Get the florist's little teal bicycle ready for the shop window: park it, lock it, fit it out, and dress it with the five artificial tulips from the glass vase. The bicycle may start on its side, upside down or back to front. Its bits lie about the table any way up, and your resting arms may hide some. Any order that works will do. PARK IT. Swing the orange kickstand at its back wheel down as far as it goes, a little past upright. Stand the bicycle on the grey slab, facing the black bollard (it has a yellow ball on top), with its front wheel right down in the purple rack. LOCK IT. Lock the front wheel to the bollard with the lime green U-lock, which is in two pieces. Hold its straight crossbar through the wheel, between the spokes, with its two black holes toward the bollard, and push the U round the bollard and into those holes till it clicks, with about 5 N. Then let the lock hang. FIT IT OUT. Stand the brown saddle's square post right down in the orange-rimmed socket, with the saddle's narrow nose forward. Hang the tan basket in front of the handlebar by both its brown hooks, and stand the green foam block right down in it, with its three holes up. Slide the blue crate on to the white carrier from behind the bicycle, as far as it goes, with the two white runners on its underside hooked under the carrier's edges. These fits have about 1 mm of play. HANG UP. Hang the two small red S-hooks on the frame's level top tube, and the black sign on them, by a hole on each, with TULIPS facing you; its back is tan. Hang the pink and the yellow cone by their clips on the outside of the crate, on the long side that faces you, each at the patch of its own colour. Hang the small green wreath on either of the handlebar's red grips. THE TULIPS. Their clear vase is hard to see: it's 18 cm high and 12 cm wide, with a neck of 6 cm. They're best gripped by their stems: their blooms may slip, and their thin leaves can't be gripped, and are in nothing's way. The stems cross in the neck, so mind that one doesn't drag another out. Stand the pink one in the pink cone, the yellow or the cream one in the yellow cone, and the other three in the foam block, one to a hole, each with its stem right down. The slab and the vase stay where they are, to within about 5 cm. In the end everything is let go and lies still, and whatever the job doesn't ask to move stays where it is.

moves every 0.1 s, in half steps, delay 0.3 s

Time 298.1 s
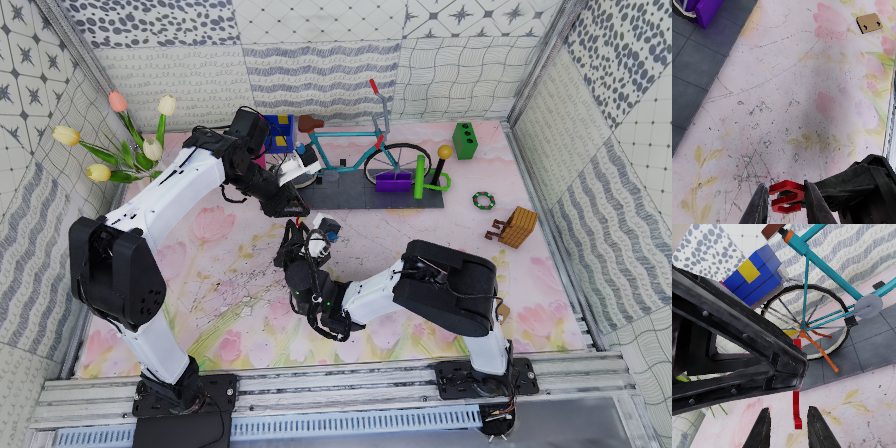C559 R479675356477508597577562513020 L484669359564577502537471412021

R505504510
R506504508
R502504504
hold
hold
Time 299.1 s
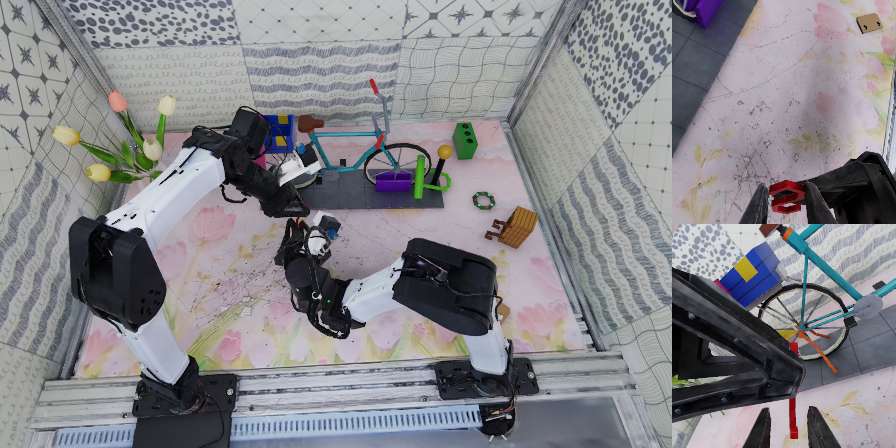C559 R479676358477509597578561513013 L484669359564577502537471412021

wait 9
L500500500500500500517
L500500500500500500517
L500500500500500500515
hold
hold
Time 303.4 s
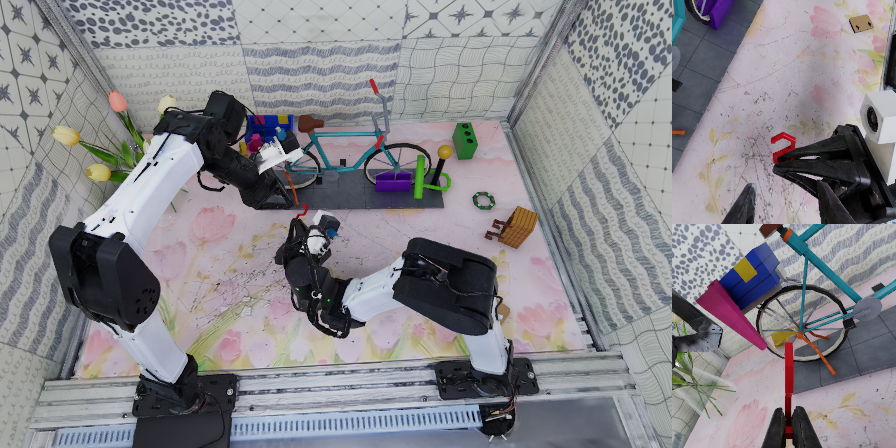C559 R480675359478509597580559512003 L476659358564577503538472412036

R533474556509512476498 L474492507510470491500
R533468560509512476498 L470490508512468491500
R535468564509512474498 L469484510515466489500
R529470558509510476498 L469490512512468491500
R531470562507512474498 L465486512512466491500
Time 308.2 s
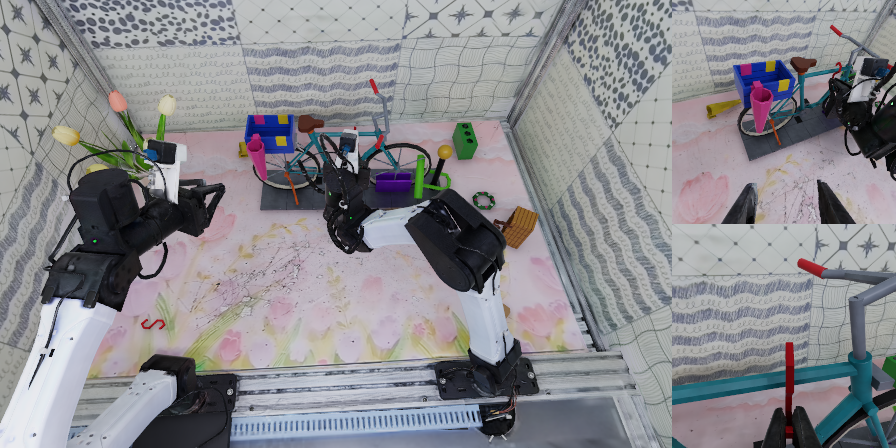C559 R511664402520500598598502480003 L448635350543537582590485460036

R504504508
R506502508
R505502510
R505502510
R505502510
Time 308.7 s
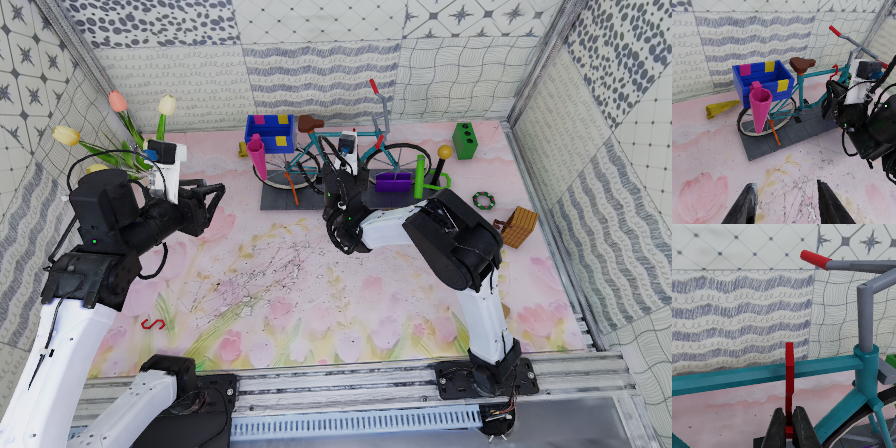C559 R511666403520500598598501480003 L448635350543537582590485460036

R505500510
R505502510
R507504510
R507506512
R509508512
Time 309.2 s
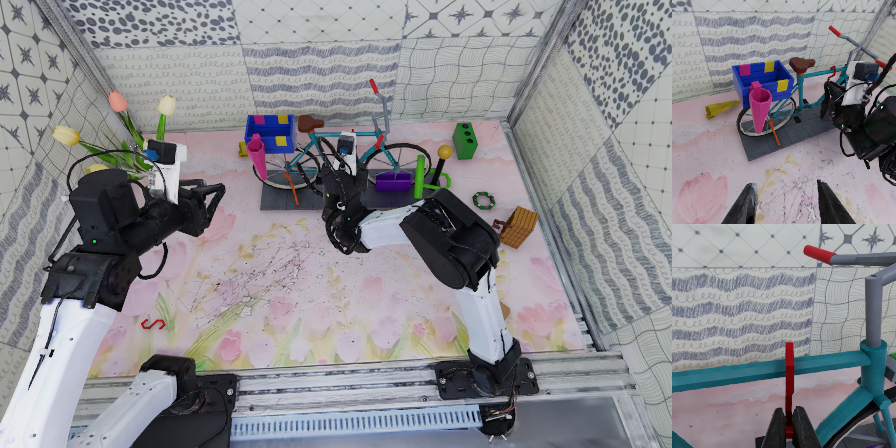C559 R510667403520500598598502480003 L448635350543537582590485459036

R509512510
R510514508
R510512507
R510512505
R510512505
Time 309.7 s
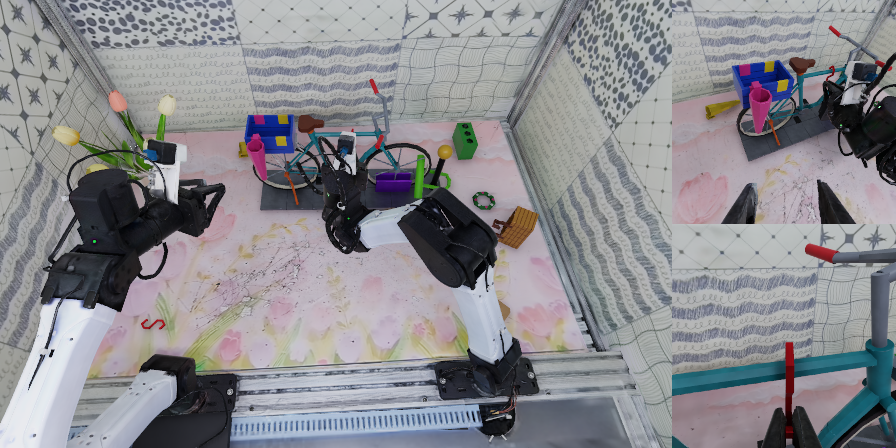C559 R510667404519499598598503481003 L448635350543537582590485459036

R510512505
R510512505
R510512505
R510512505
R506510502
R504506500
hold
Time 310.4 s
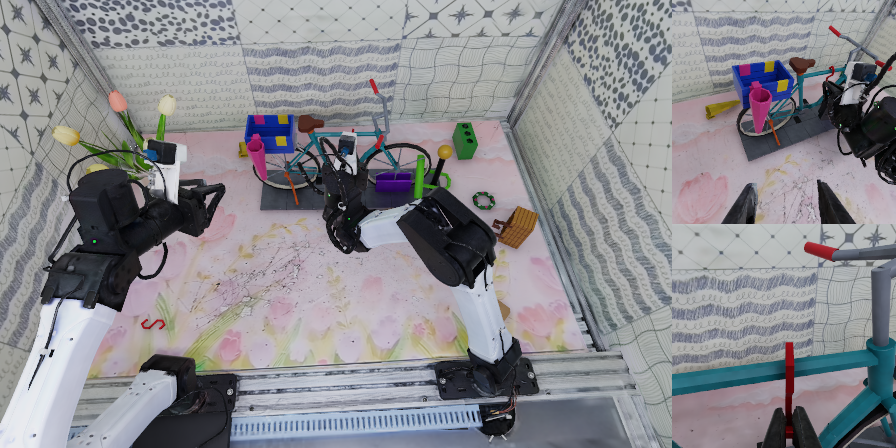C559 R510668405519499598598503481003 L448635350543537582590485459036

hold
R502500498500500500520
R502500498500500500520
R502500498502500500515
hold
R500494500
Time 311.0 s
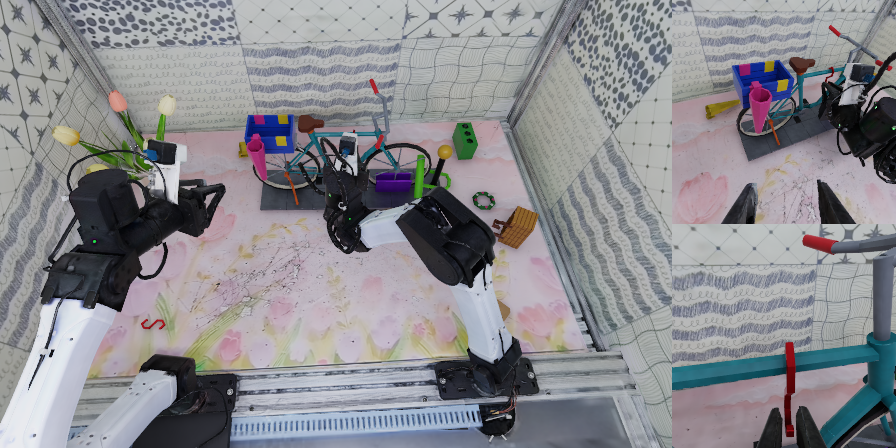C559 R511669405520500598598503480015 L448635350543537582590485459036

R500494500
R496496492
R495498482
R493500474
R494496468
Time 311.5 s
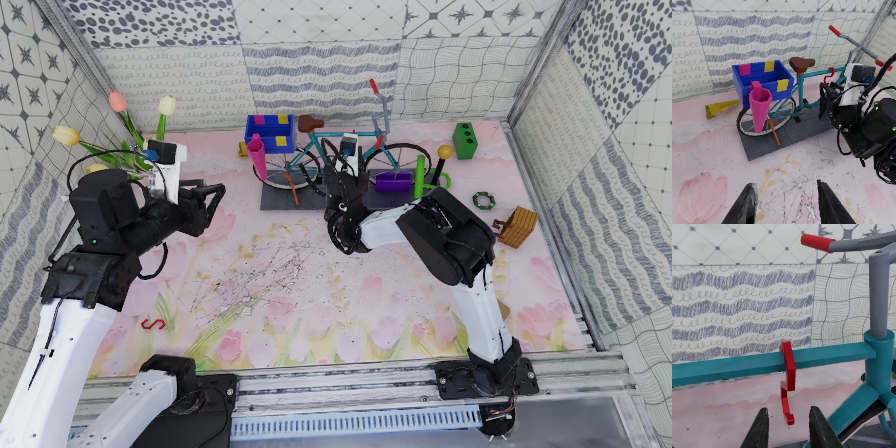C559 R511669405520499598598503480022 L448635350543537582590485459036

R488490463
R488482461
R492474466
R496470470504502504500
R495464474506502506500
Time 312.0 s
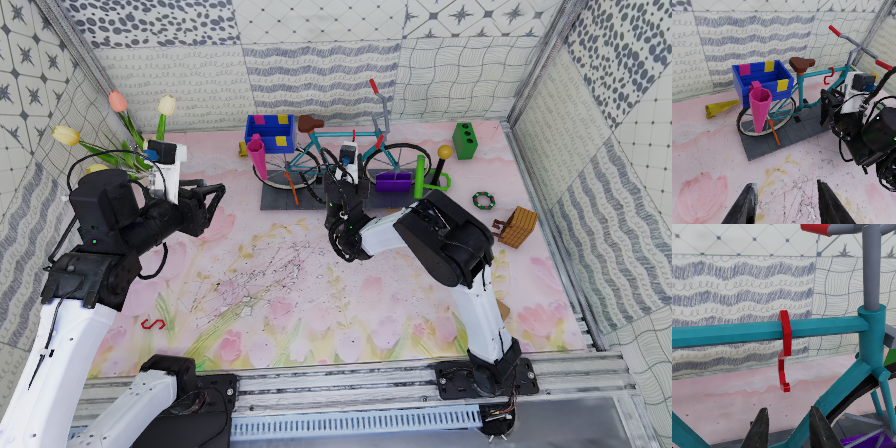C559 R511673401519501598598501481022 L448635350543537582590485459036

R495460474506502506500
R493460472506502506500
R495462476506502506500
R497462482506502506500
R499462488506502506500
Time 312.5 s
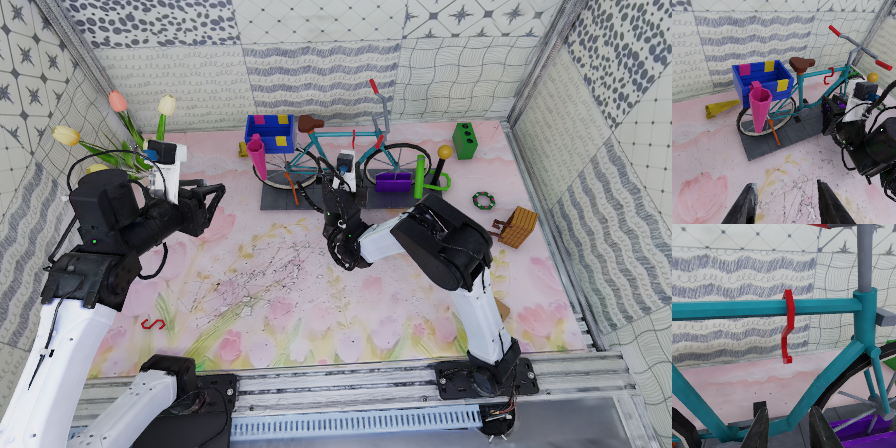C559 R510674397519501598598500481022 L448635350543537582590485459036

R501462490506502506500
R499462490506502506500
R499464490506500504500
R498468492504500504500
R498482494
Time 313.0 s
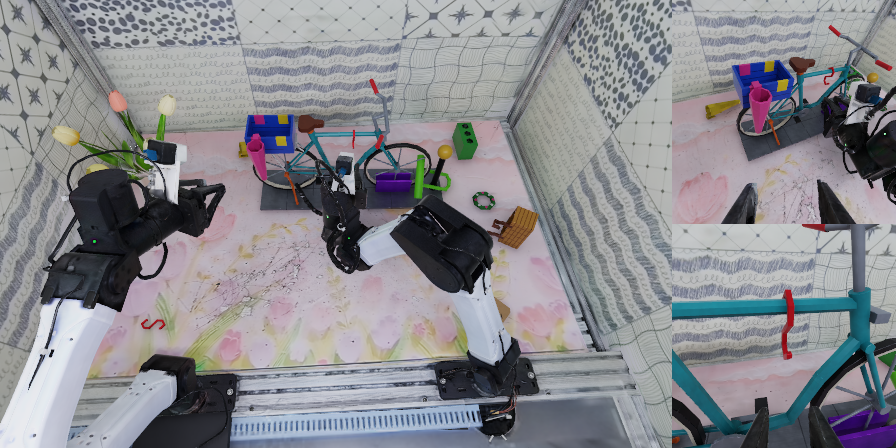C559 R510674395519501598598500481022 L448635350543537582590485459036

R498496498
R498506500
R498508500
R498508500
R498508500
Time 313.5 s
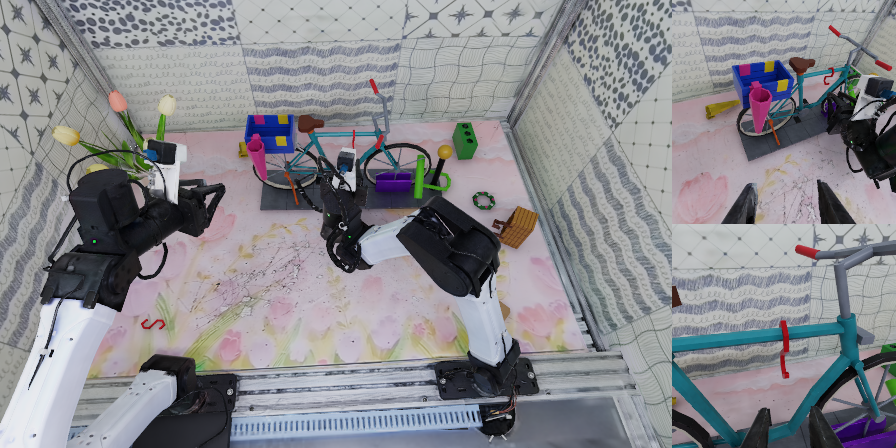C559 R509668394520499598598504480022 L448635350543537582590485459036

R500508502
R500506502
R500506502
R500504502
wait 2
R477510483498490498508 L476502493502488500500
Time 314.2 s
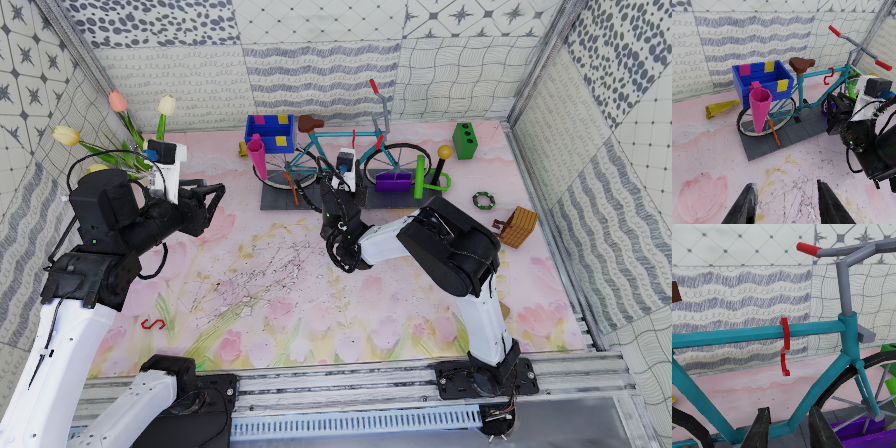C559 R509669394520499598598503480022 L448635350543537582590485459036

R454518464494478496508 L451504487504478500500
R442522453492472494505 L437506485504472502500
R431520446492466494509 L427520482502468502500
R429508448494466498509 L427534486498468502500
R434502453496468500500 L430540488494468502500
R432502450494466500508 L429536486496468502500
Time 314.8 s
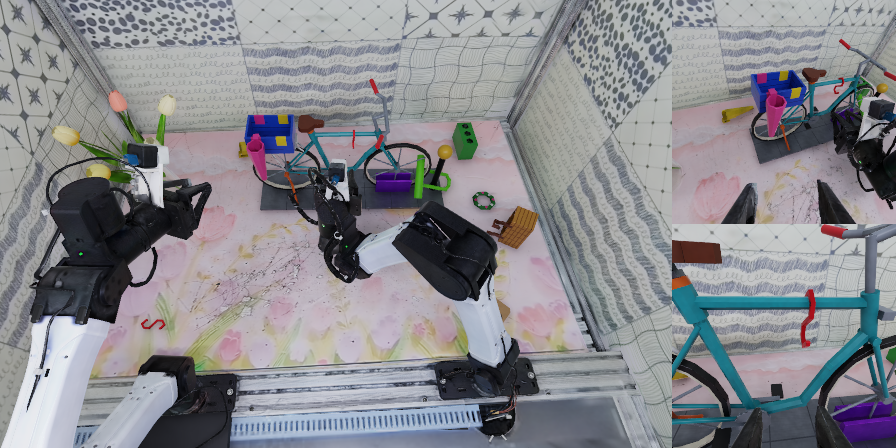C559 R504674389511503599599497489032 L442631348536532588593487466036

R433506449492466500508 L429532484498468500500
R436506451492468500505 L429534484498468500500
R433508449492466500500 L431532484498468500500
R431510446492464498500 L431532486498470500500
R435510449492466498500 L433532487498472500500
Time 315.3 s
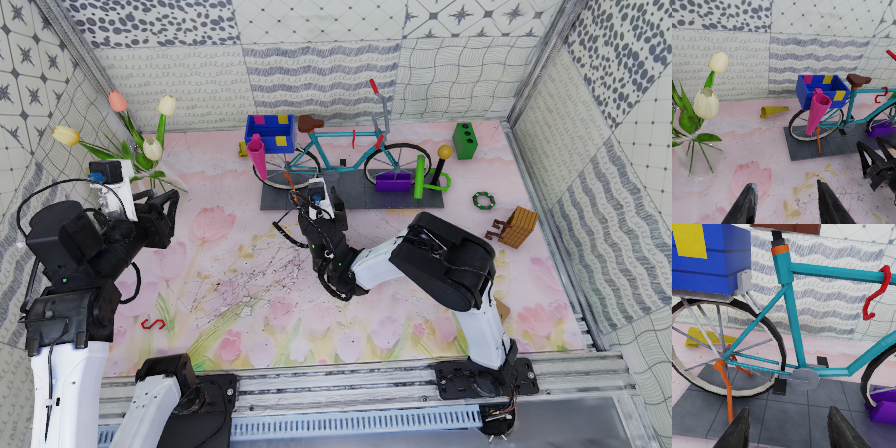C559 R491678379490509599599493510046 L428633344516529594599489487036

R433508447492466498500 L456526494498482500500
R431508444492466500500 L484520499498494498500
R435506449492468500500 L500516504
R431506446490466499500 L502516504
R427508446490464499500 L502518504
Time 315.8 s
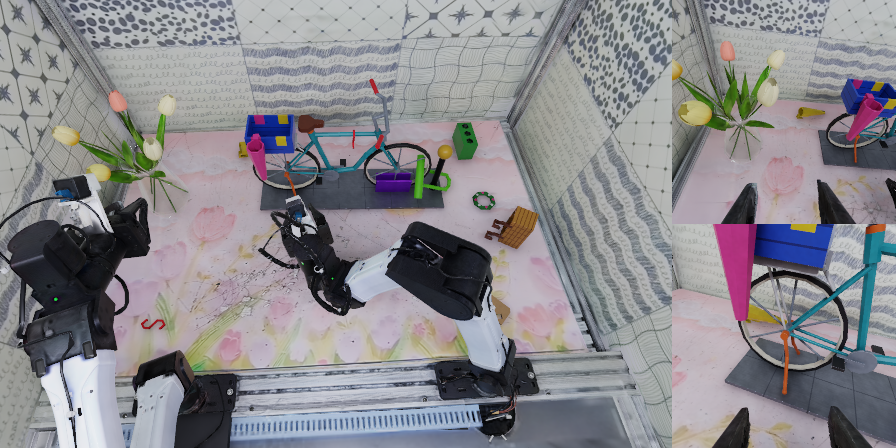C559 R478683369470516594594489532047 L415635341497528596599490506036

R428504450492466500500 L500516504
R423502448492466502500 L502514504
R419506446490466499500 L502506502
R423510448490466499500
R423520444490466497500
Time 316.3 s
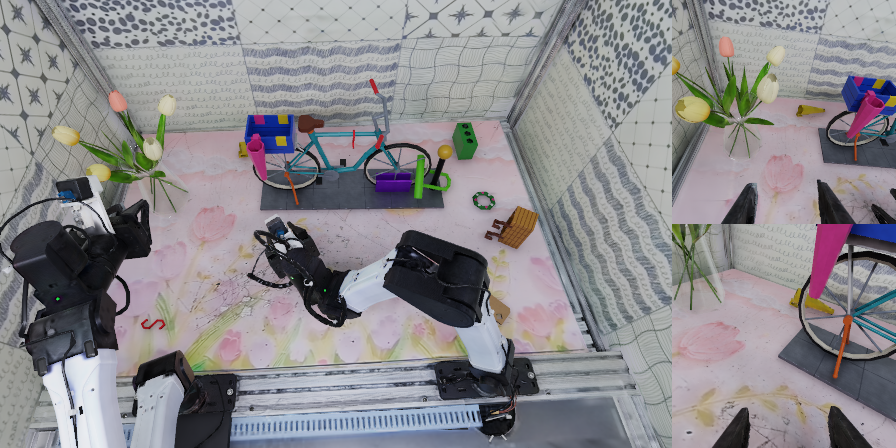C559 R467687358452524584585488552047 L415637341497529596599489506036

R423532442488464493500
R427536444488466493500
R423534442488464493500
R423532440488464493500
R425530444490466493500
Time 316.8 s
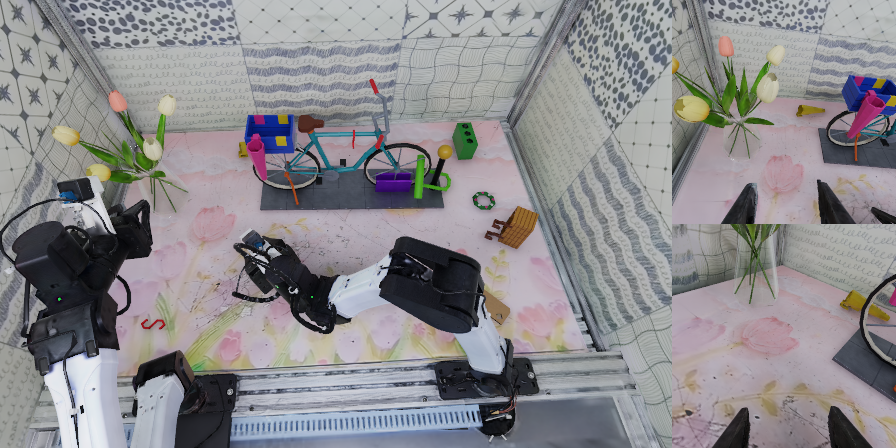C559 R454688348436529571572489569047 L415637342497529596599489506036

R425532440490464492500
R425534438490462492500
R429532442490464492500
R427534438490464492500
R425534434490462492500
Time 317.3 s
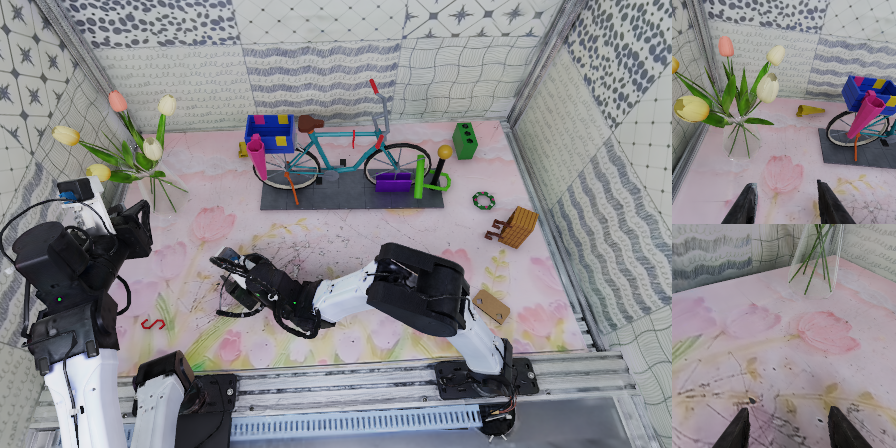C559 R441693338424536555556492583047 L415637342497529596599489506036

R431534436490464492500
R431536434491462490500
R433536437491464490500
R435536441492464492500
R454532454494474494500
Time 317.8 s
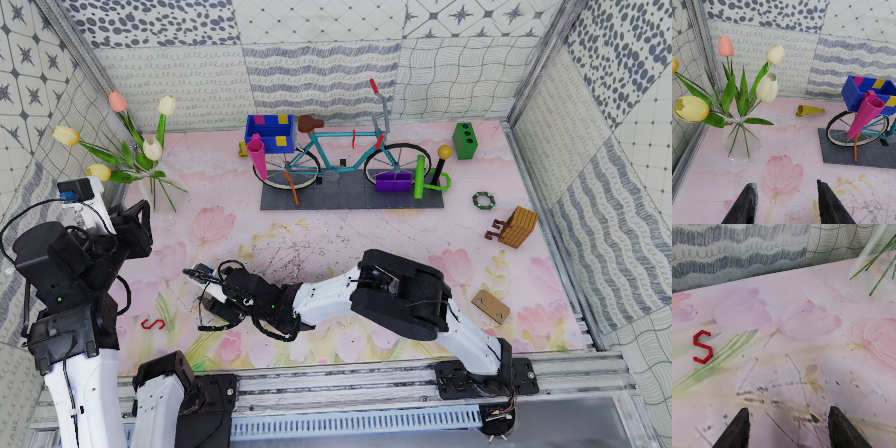C559 R429697328417542536537495593047 L415637342497529596599489506036

R464530458494476494500
R468528462494478494500
R464522466496480496500
R468520468496482496500
R473520471496484496500
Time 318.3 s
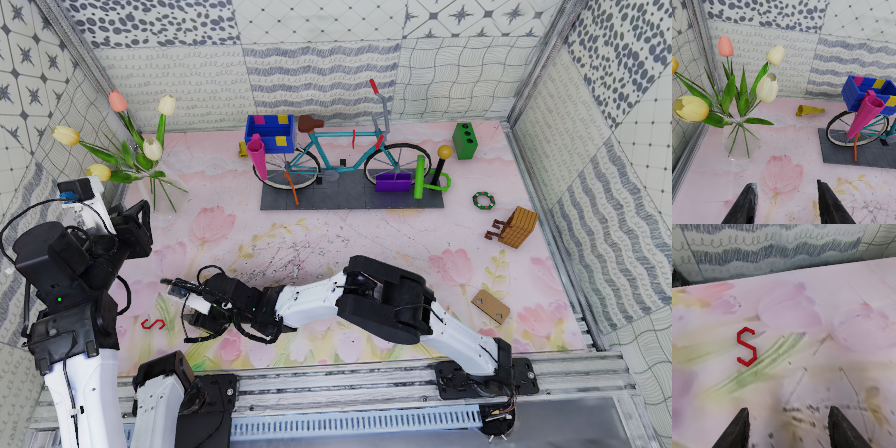C559 R420701320414547520522499598047 L416637342497529596599489506036

R477520475498486496500
R477520477498486498500
R477520477498488498500
R477518477498488498500
R481516479498490498500
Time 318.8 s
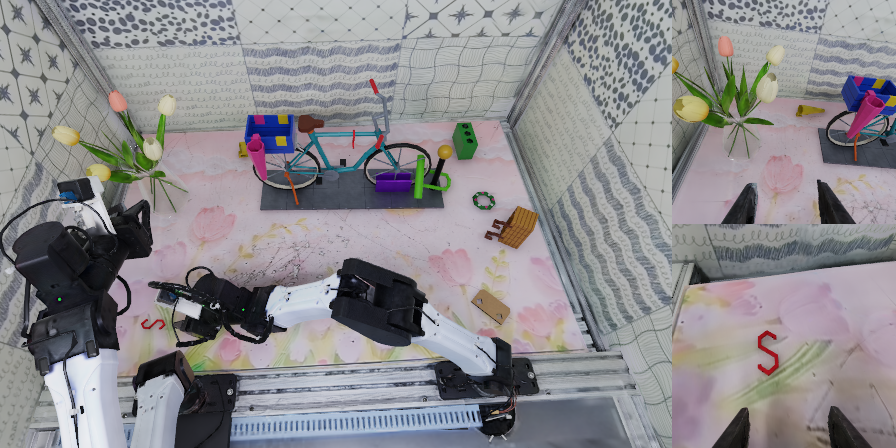C559 R415702316414549512514500599047 L416637342497529596599489506036

R485514483498492500500
R489512489500494500500
R488512491
R488512493
R488510493
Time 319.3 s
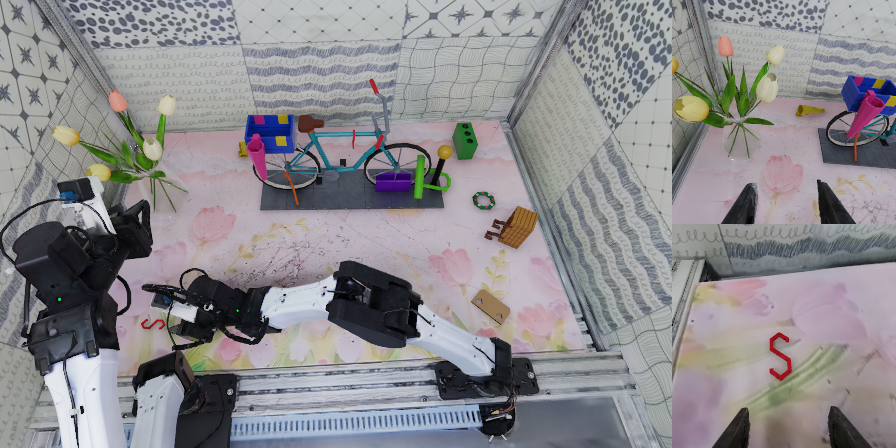C559 R413703313414551508510502600047 L416637342497529596599489506036

R492510494
R496506494
R496500496
R496494500
R496494502
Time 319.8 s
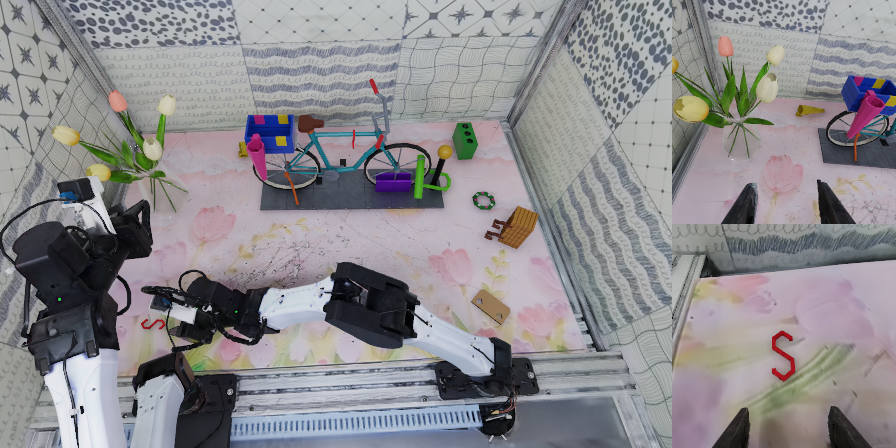C559 R412705313414551506508501600047 L416637342497529596599489506036

R498496502
hold
hold
hold
R484508501500498502500
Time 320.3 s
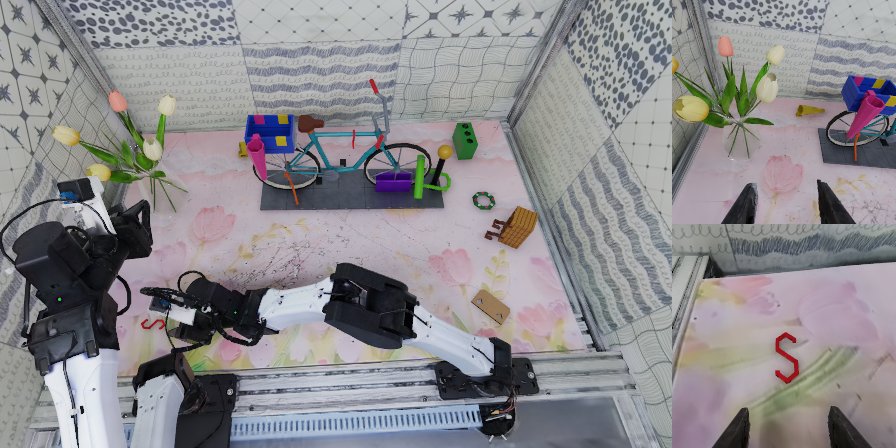C559 R412705312414551506507501600047 L416637342497529596599489506036

R468516502500496502500
R460520502
R466524500498496498500
R486520497498496496500
R488520497498498496500
R490520497
R488518497
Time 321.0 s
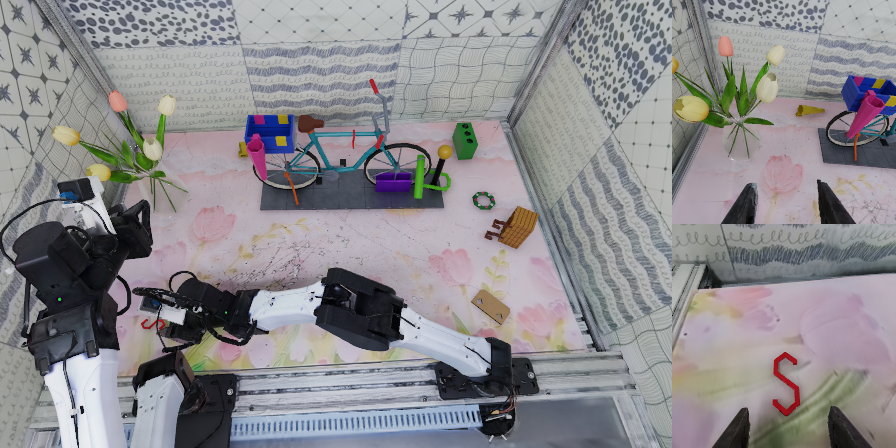C559 R405707313412548505506501600047 L416637342497529596599489506036

R490520497498498494500
R492520496498498494500
R490518495498498494500
R494518496498500494500
R494518496498500494500
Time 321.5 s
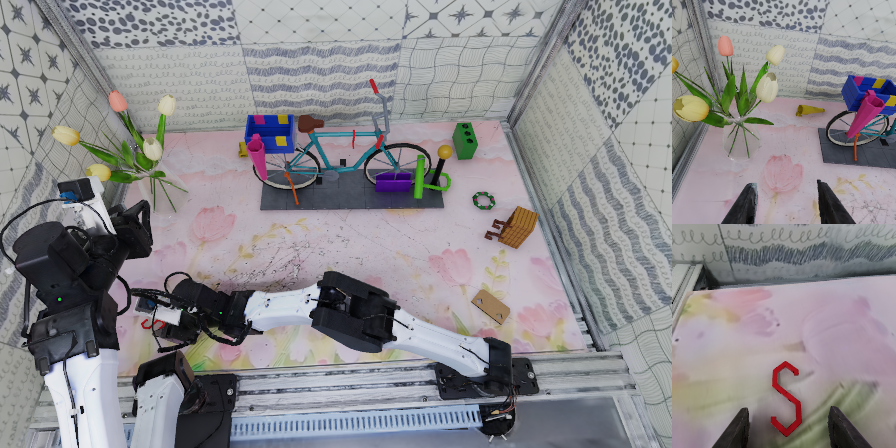C559 R402708313412548504505501600047 L416637342497529596599489506036

R496518496498500494500
R498516496498500494500
R502514496498500494500
R504512496498500494500
R504510496
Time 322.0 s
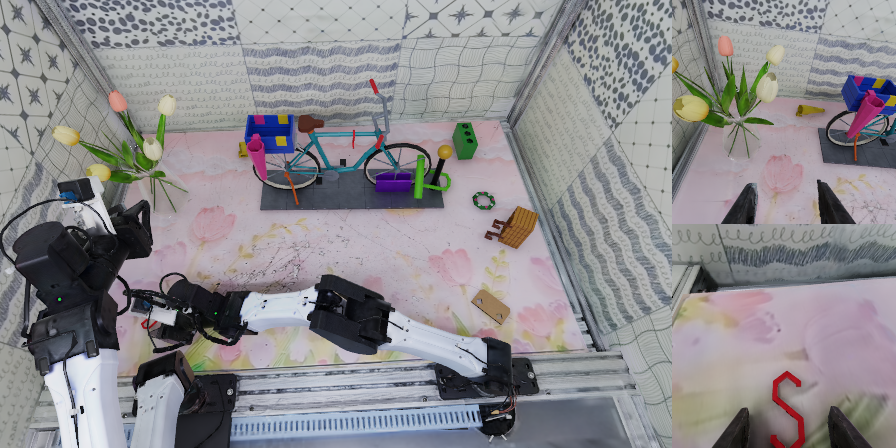C559 R399710313412548503505502600047 L416637342497529596599489506036

R504510498
R504508498
R502506498
R502504500
hold
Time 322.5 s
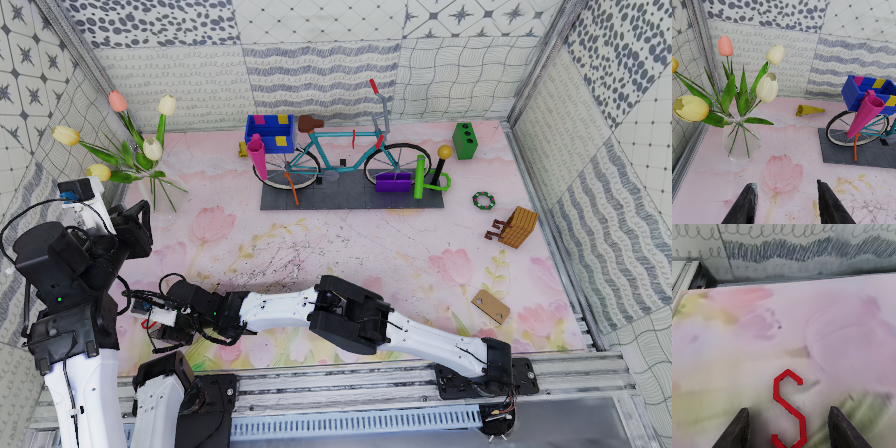C559 R399711313413549503505502600047 L416637342497529596599489506036

hold
R500502500
hold
R500504500
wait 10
R502502500500500500460
R502502500500500500460
R502502500500500500474
R502504500500500498481
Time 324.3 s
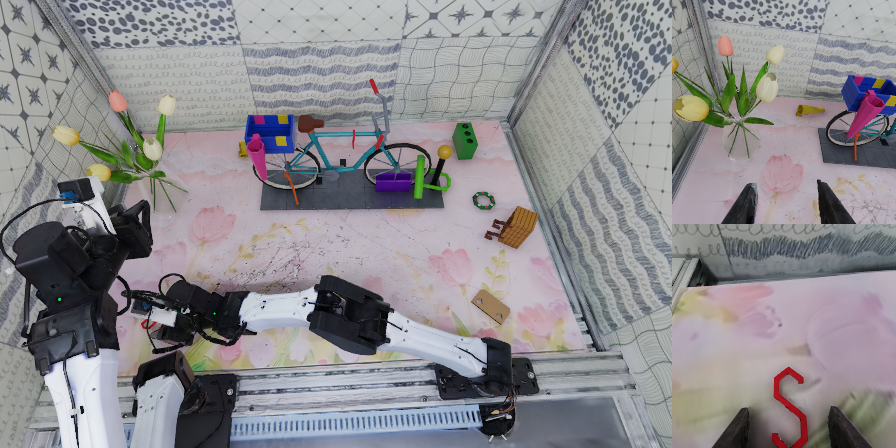C559 R399711313413550503505502600037 L416637342497529596599489506036

R502502500500500498481
R502502500500500500481
hold
hold
hold
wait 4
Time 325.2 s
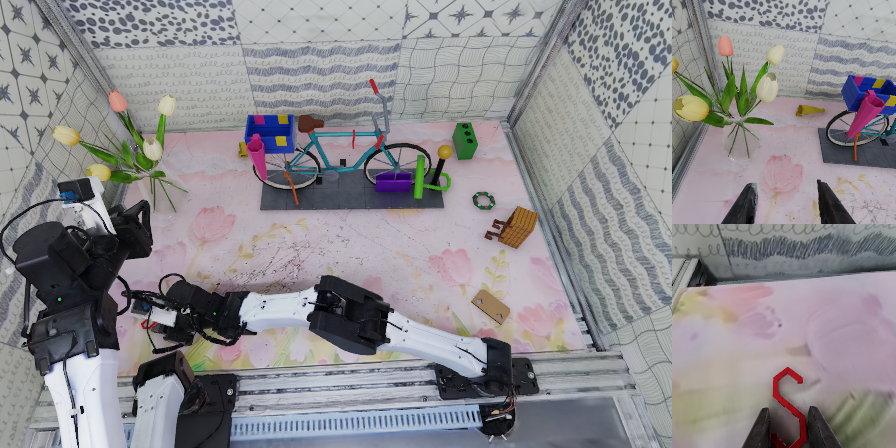C559 R399711313413549503505502600021 L416637342497529596599489506036

hold
hold
hold
hold
hold
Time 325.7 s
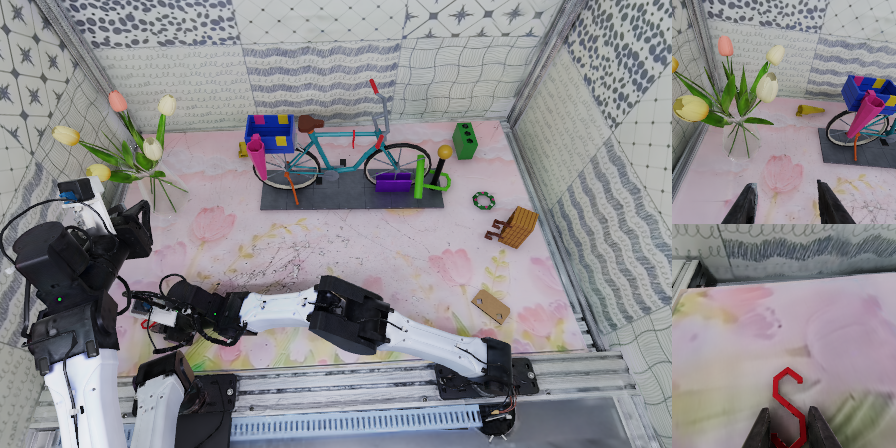C559 R399711313413549503505502600021 L416637342497529596599489506036

hold
R502486498
R502468498
R502450498
R504434498
R502434500
R498436500
R492438502502500506490
R490438501502500508490
R490438501502500508490
R490438501502500508490
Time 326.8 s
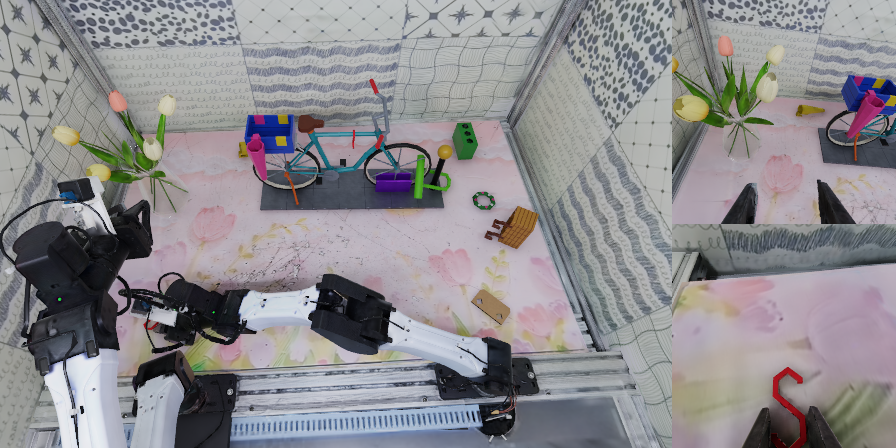C559 R401711312415553503505502600021 L416637342497529596599489506036

R486440501503500512490
R484444503503500514490
R484454503503500512490
R488468503501502510490
R492486504502502506490
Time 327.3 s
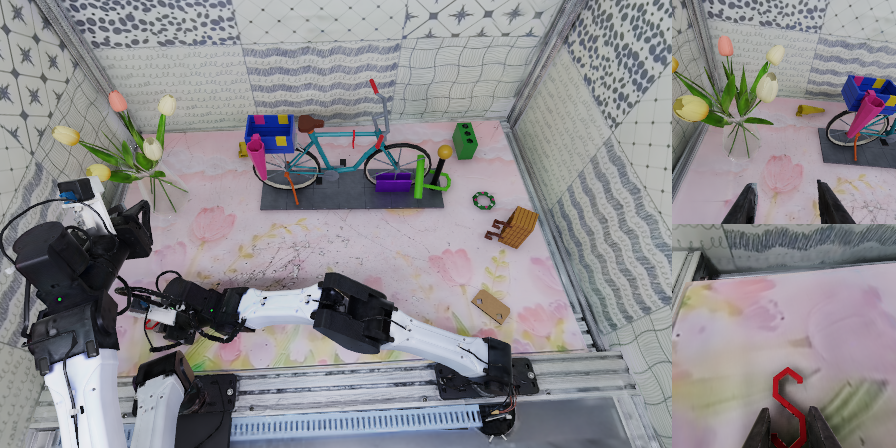C559 R401708312416555502504503600021 L416637342497529596599489506036

R498498502
hold
R500504502
R502506502
R502508500
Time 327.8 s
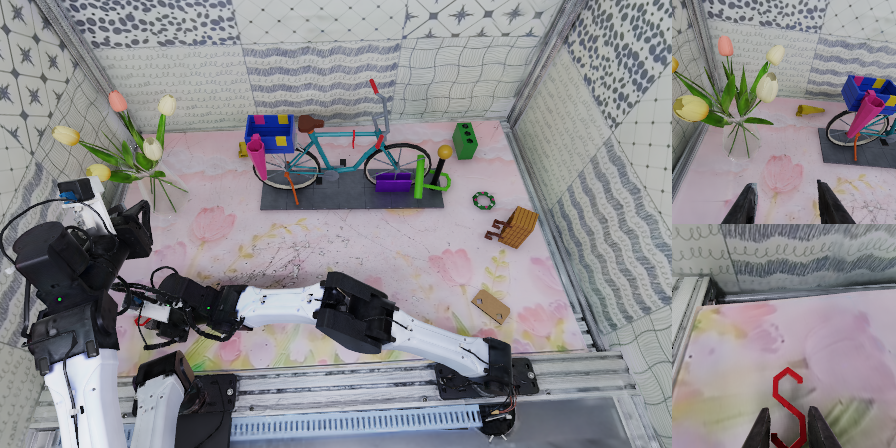C559 R399702312414550503504502600021 L416637342497529596599489506036

R502508500
R502510500
R502508500
R502508500
R502508500
R529506512510494503490 L512508501494510498494
R557504525518490505490 L524520501488520495494
R570496534524486507490 L534524502484526493500
R566464537529484516490 L540526504482532493494
R564438541533482522490 L542522502484534493494
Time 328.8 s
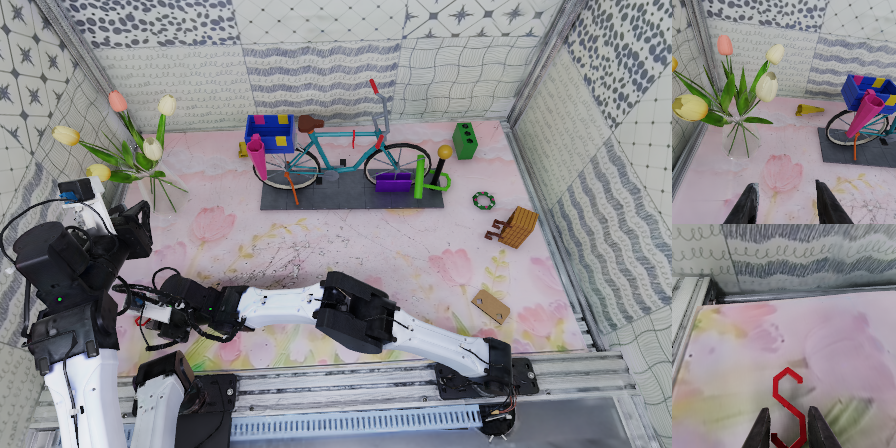C559 R402704312414551503503500600021 L416638342499530595599488505033

R564436531533480520490 L542514500486534493500
R565436515533478518490 L544514498488534493494
R568444509533478516490 L546512498488536491494
R572454504531476512490 L546512498488536491500
R574456502532476510490 L546512498486536491500
